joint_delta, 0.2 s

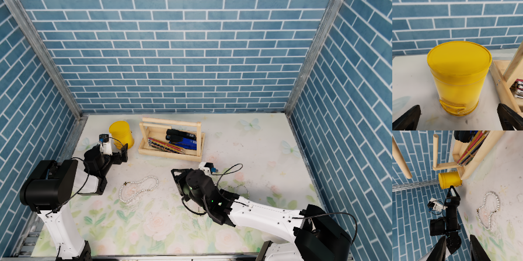R joints 54 76 40 13 13 97, 267 4 180, 70 60 -39, -32 -23 -92, 29. L joints 1 113 38 61 6 2, 476 293 79, 96 -10 -25, -10 -99 0, 92. Camera -123 -66 884, 65 -1 -76, -1 -100 0

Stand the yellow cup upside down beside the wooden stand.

done
